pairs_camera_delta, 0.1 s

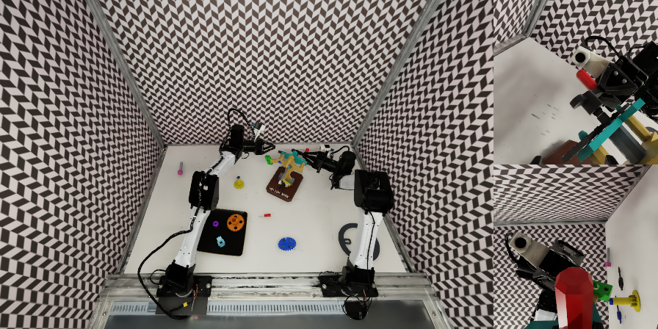R 287 -43 974, -86 -39 32, 0 63 77, 16. L 120 -89 975, 99 -1 16, 15 30 -94, 37. Camera 881, -2 -63 -78

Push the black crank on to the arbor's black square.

R: position x=-1 y=+1 z=-1 rotation rx=+0.2 ry=+0.3 rz=+0.3 grip=-16 | L: position x=+0 y=+0 z=+0 grip=+1
